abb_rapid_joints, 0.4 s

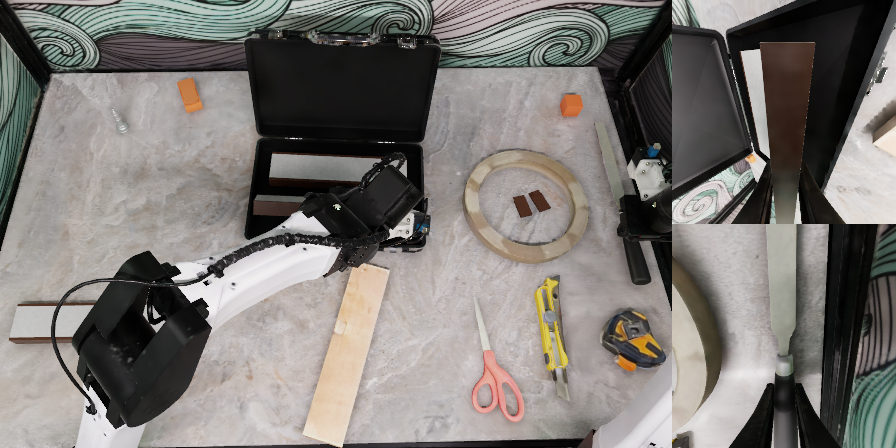R joints -26 122 87 -45 -3 -24, 395 -486 24, 18 -3 -98, -2 -100 3, 20. L joints -48 122 92 -34 -30 51, 396 -10 89, 63 4 -77, -77 5 -63, 22. Camera -1 7 840, 45 0 -89, 0 -100 0
T_ROB_R: MoveAbsJ [-25.7,122.2,86.8,-45.5,-2.7,-24.3], vmax, fine, tool0;
T_ROB_R: g_MoveTo 19.8;
T_ROB_L: MoveAbsJ [-47.5,121.8,92.1,-34.0,-29.9,51.2], vmax, fine, tool0;
T_ROB_L: g_MoveTo 22.0;

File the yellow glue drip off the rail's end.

T_ROB_R: MoveAbsJ [-25.7,123.4,86.8,-43.0,-4.5,-24.4], vmax, fine, tool0;
T_ROB_R: g_MoveTo 0.0;
T_ROB_L: MoveAbsJ [-47.0,118.7,88.6,-24.2,-31.1,55.9], vmax, fine, tool0;
T_ROB_L: g_MoveTo 0.0;
